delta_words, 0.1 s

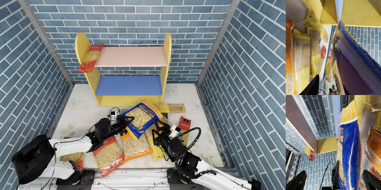R 69 669 334, -46 9 88, -11 98 -15, 92. L -63 706 387, 80 21 57, 14 -98 17, 51. Camera 881, 0 77 64, 100 0 0

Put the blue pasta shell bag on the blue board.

R right 13 down 35 near 14 tipnear 5 ccw 2 tipright 11 L left 18 up 37 away 27 tipaway 6 ccw 5 tipright 4 close 40
